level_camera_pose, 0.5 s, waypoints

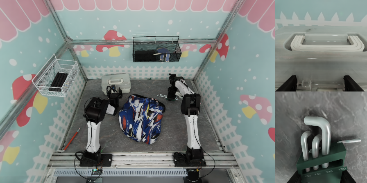R 308 864 616, -1 100 5, -24 4 -97, 51. L -193 790 647, -14 13 98, 99 0 15, 73. Camera 881, 1 78 62, 100 -1 0
R577716404499600505476504403051 L452698412486513598599500515073

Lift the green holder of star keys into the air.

R575704405499600505476505403009 L452694412486516598599501514071
